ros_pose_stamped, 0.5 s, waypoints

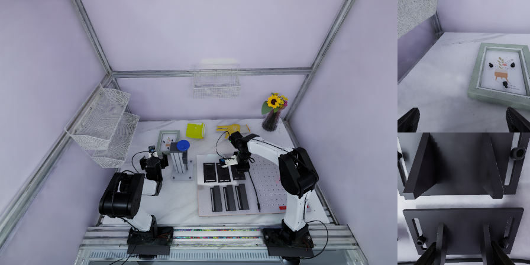R 327 -133 52, 1 1 -100, 100 6 1, 52. L 375 347 95, 89 32 -33, 29 -95 -12, 95. Camera -117 64 879, 65 3 -76, 2 -100 -3
right_pose: {position: {x: 0.3272, y: -0.1330, z: 0.0516}, orientation: {x: -0.684, y: -0.729, z: -0.008, w: 0.000}}
right_gripper: {position: 0.0521}
left_pose: {position: {x: 0.3751, y: 0.3470, z: 0.0952}, orientation: {x: -0.812, y: -0.088, z: -0.561, w: 0.135}}
left_gripper: {position: 0.0948}

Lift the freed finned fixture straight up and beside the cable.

right_pose: {position: {x: 0.3238, y: -0.1349, z: 0.0409}, orientation: {x: -0.686, y: -0.728, z: 0.005, w: 0.005}}
right_gripper: {position: 0.0420}
left_pose: {position: {x: 0.3752, y: 0.3470, z: 0.0954}, orientation: {x: -0.812, y: -0.088, z: -0.561, w: 0.135}}
